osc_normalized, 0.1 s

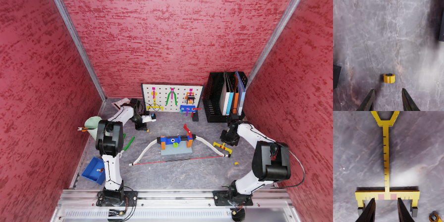R 304 -339 53, 12 -7 -99, -50 -86 0, 31. L 420 195 56, 9 -37 -93, -97 -23 -1, 41. Camera -111 64 879, 63 -2 -77, -1 -100 2

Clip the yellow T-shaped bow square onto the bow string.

[0.000, 0.001, -0.012, 0.000, 0.000, 0.000, 0.35, 0.000, 0.000, 0.000, 0.000, 0.000, 0.000, 0.15]
